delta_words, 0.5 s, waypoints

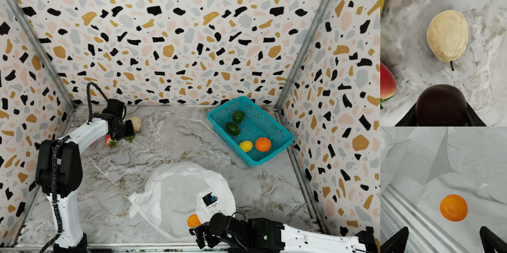R 54 784 212, -57 73 39, 78 33 53, 92. L -273 810 616, 12 89 44, 95 -24 21, 46. Camera 888, 1 77 63, 100 -1 0

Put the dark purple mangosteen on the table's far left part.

R left 15 down 55 away 15 tipnear 7 cw 2 tipright 25 close 4 L down 34 tipnear 4 tipleft 1 close 11
